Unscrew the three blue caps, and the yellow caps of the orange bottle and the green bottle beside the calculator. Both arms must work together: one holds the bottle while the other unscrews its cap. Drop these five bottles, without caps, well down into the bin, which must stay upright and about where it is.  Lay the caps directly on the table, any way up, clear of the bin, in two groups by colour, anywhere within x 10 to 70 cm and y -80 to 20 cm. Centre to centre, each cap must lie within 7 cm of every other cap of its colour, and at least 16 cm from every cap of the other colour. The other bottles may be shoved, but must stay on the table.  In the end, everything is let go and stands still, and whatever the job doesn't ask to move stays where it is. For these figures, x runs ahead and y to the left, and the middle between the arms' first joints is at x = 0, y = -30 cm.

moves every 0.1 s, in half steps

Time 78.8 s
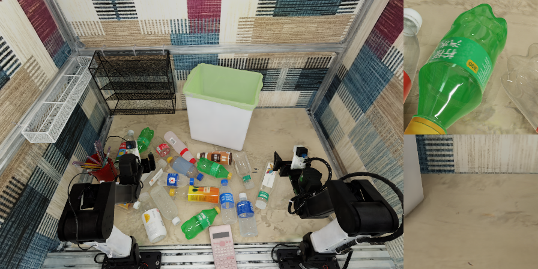C551 R584686376496514599600502504094 L427700383494542590600499507093

L502480499495504504500
L505460497491508509500
L509444496485516516500
L512432501484524521500
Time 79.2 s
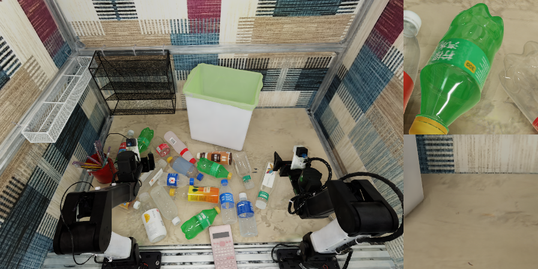C551 R584686376496514599600502504094 L428695383496546589600504503093

L518450496476532525500
L520472486466534527500
L523484478463538529476
L526480475465540528476
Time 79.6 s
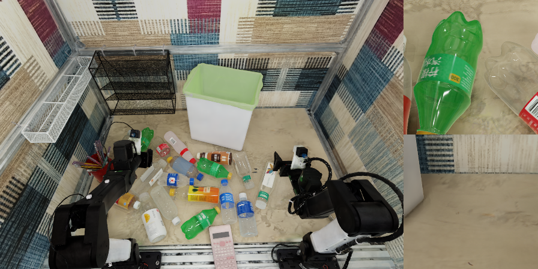C551 R584686376496514599600502504094 L430688383503557582598515486076

L529476473467542529487
L531474472469542528500
L535476470470544525500
L536476469472544525500
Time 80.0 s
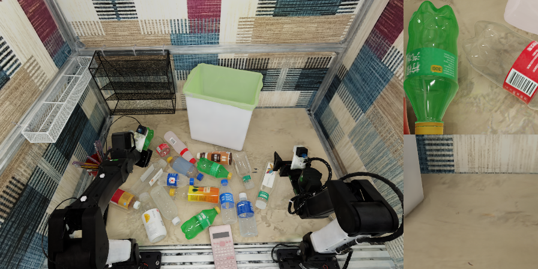C551 R584686376496514599600502504094 L433684381508569572591525466070

L540478468471546523500
L542480467471548523500
L542486467470548521500
L541494465469550519500
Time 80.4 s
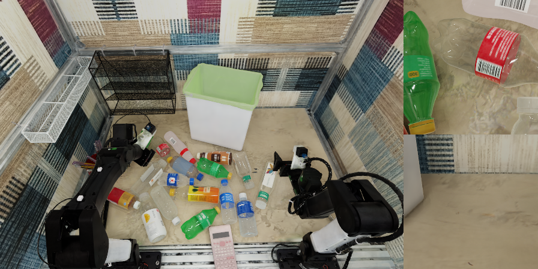C551 R584686376496514599600502504094 L439680378514578561578529444070

L540498463468550517500
L542496462470550516500
L545492463472550516500
L544492461471552514500
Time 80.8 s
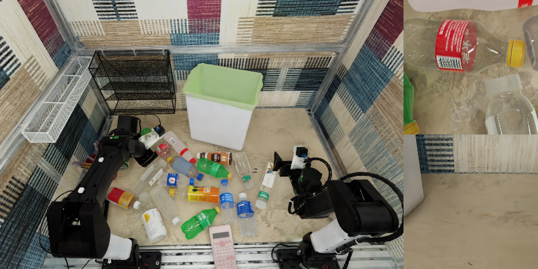C551 R584686376496514599600502504094 L444678375518587546560527425070

L544492461472552511500
L541494461472552511500
L544496457471552509500
L544494457470552507500
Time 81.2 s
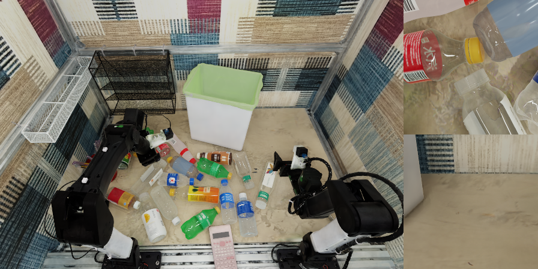C551 R584686376496514599600502504094 L450677372521593531538521410070

L544494457471552505500
L543494455471554505500
L544494453470554503500
L544494453470554501500
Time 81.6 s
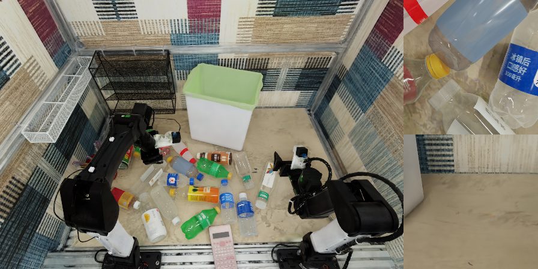C551 R584686376496514599600502504094 L456676370523596515513512402070

L543494451471550500500
L540496450472544498500
L532496456479534497500
L528494460482524495500
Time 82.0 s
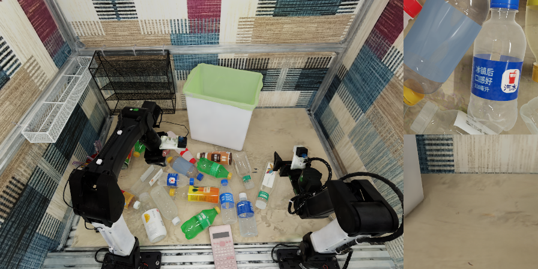C551 R584686376496514599600502504094 L462676366523597502493504400070

L524494466485516496500
L526492470487512495500
L527492474488510494500
L526494475488508494500
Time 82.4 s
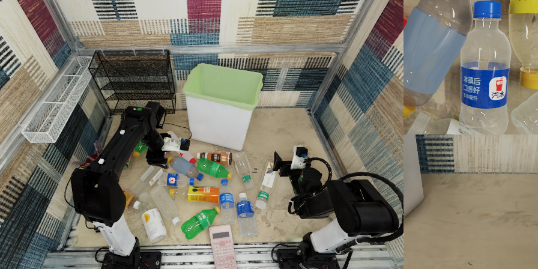C551 R584686376496514599600502504094 L465676364523597498487501401070

L524494475488508494500
L521494479489506496500
L516494482489504496500
L513494485491504495500
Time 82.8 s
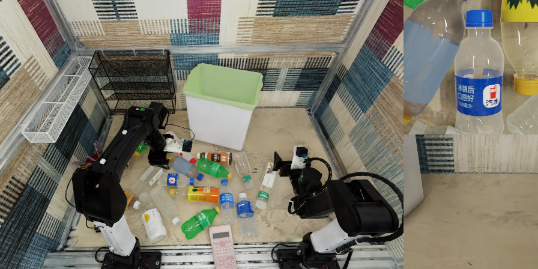C551 R584686376496514599600502504094 L466676363523597497485500401070

L508496485491502495500
L509494487491502495500
L509496487491502495500
L507496488492502497500
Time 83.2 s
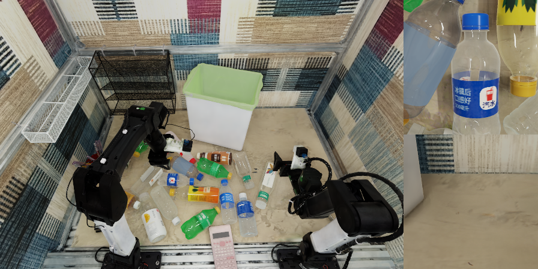C551 R584686376496514599600502504094 L467675362524597495485499401070

L506498488495502498500
L504498494
hold
hold
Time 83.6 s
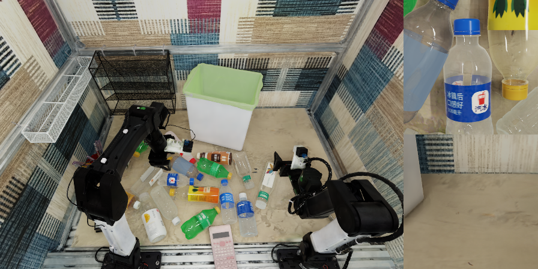C551 R584686376496514599600502504094 L468675361525597493484497401070

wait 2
L493526503
L485552505
L481578507500498500500
L478588510
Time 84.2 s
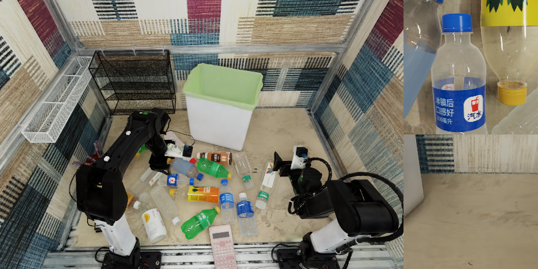C551 R584686376496514599600502504094 L466684359524596489483493402070

L482584518508496498500
L488584521510496498500
L495586522510498498500
L497588521510498498500
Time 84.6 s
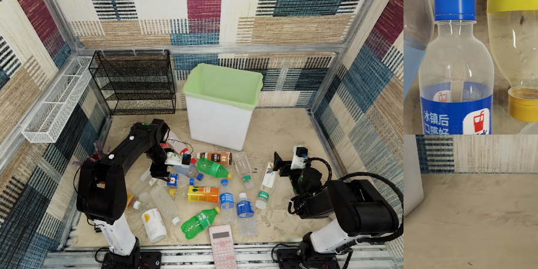C551 R584686376496514599600502504094 L465697360524596489484493402070

R479488492500498500494 L501592520510498498500
R456476483498496501494 L501594517508498498500
R437464475495488504500 L506584517508496498494
R435464467493484508500 L509576518508496498494
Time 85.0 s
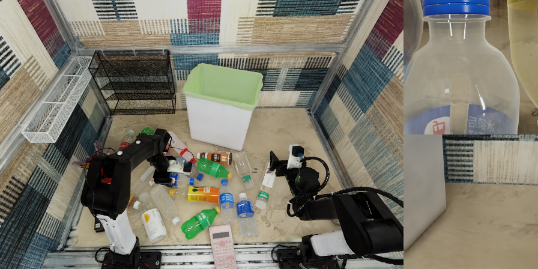C551 R576680374489511599599502511088 L465711360524596490484493402066

R439482465485480510500 L510558515508498498489
R436496464477476509500 L508544512508496498489
R430500465473472508500 L506526508506496499489
R426492465476470509500 L502520504504496498489
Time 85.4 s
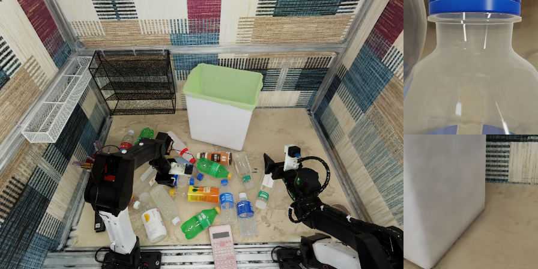C551 R566674367477515596597507522088 L466716361525596491484495401052

R423488464476468509500 L501516502502496499489
R423490459476468509500 L501516502502498499489
R424490457475468508500 L498496501502496499494
R423486455477466507500 L495476503502496499494
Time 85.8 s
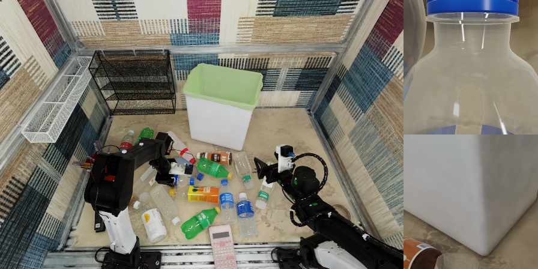C551 R554671361461522589592513537088 L466716361525596492484496401050

R427486453478468506500 L492448502503498501494
R428486452478470506500 L490418502503498501504
R449490462483478506500 L490418502
R451486463485478505500 L489404501510502493500
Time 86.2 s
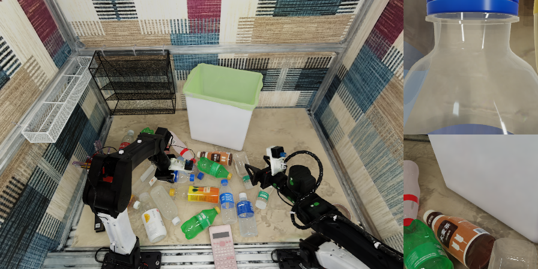C551 R544669354448528580585518549088 L466708363525596493484497401050

R453484462487478504500 L486400493513506485500
R451478463489478505500 L487408491512508483500
R446472457490476507500 L495400494519514475500
R441472451487474506500 L503396492524520471500
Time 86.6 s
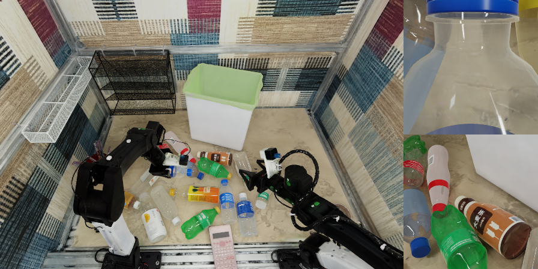C551 R537668348439533572579522557088 L465697363533594498481504402050

R432472441487470504500 L515392489527524465500
R431470440485470505500 L526386490531526463500
R435476438487474504500 L549400486533528462500
R438482439486476502500 L565414482535528461500
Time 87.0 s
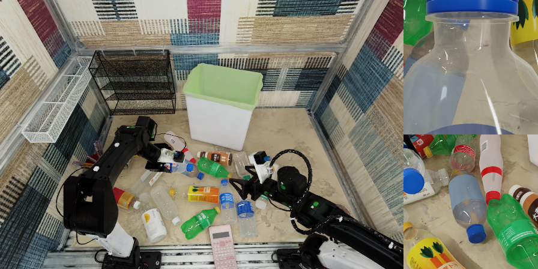C551 R526664338427536558568527569088 L469684362549587505472521406050

R444486443489484501500 L579442480535528461500
R453486454492494502500 L585466477533528462500
R472484474 L565480487526522472500
R488484494499506503500 L554482497526516475500
